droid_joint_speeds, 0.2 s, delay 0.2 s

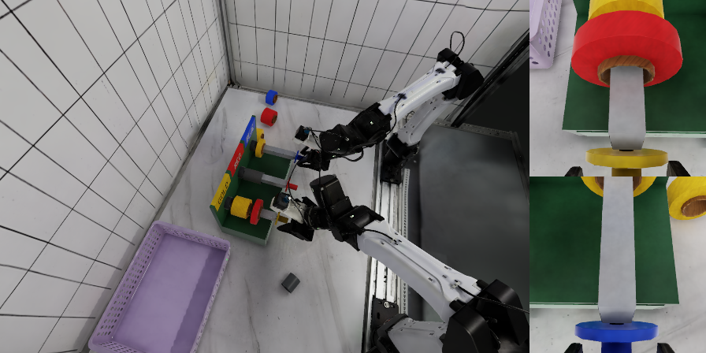R joints 40 83 54 -24 28 32, 331 -132 128, 70 -2 -71, -3 -100 0, 47. L joints -44 89 58 -23 -30 -34, 338 95 129, 72 -1 -70, -1 -100 0, 47. Camera 317 346 798, 15 -48 -86, -96 -28 -1

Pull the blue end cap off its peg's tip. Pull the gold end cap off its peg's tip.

[0.00, 0.00, 0.00, 0.00, 0.00, 0.00, 0.51, -0.01, 0.00, 0.00, 0.00, -0.01, -0.01, 0.49]
